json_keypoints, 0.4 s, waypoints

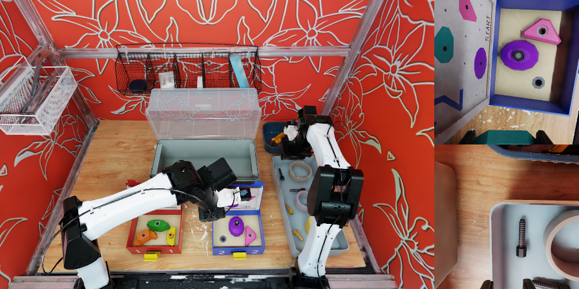R 426 -319 138, 23 17 -96, 6 -98 -16, 21. L 191 -54 191, 18 -28 -94, -98 -11 -16, 48. Camera -132 -56 877, 64 1 -76, 0 -100 -1
{"right": {"points": [397.9, -339.6, 252.4, 424.6, -298.8, 140.9, 427.0, -338.7, 134.2]}, "left": {"points": [169.1, -20.2, 304.1, 157.1, -57.4, 185.6, 224.3, -50.0, 196.2]}}

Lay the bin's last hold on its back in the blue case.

{"right": {"points": [401.7, -340.8, 223.6, 426.8, -305.2, 110.0, 428.7, -344.2, 105.1]}, "left": {"points": [172.0, -63.4, 265.7, 147.7, -71.1, 145.1, 203.6, -66.2, 146.6]}}
